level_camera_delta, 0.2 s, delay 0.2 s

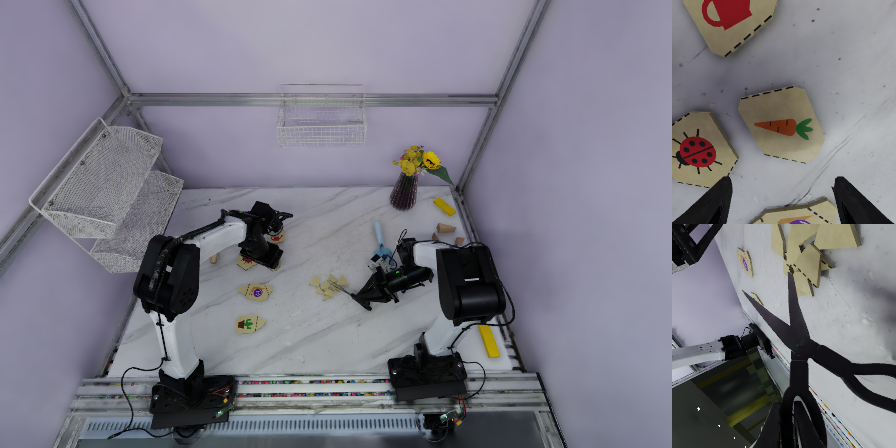R 77 814 380, -86 46 -22, 49 85 -16, 8. L -222 857 522, 5 99 14, 92 1 -39, 72. Camera 904, 0 79 62, 100 0 0

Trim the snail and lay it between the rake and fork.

R500500500500500500492 L495487479507546492501
